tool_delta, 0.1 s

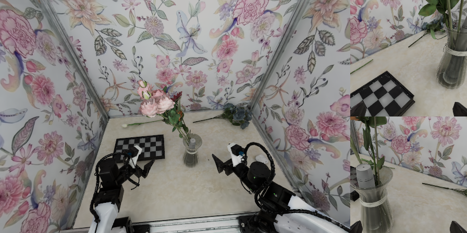R 199 596 343, -45 14 88, 88 -9 47, 95. L -161 626 346, 58 22 79, 79 8 -60, 95. Camera 832, -2 72 69, 100 3 0

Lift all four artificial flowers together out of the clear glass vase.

R533476510509507495500 L511524501481499501500
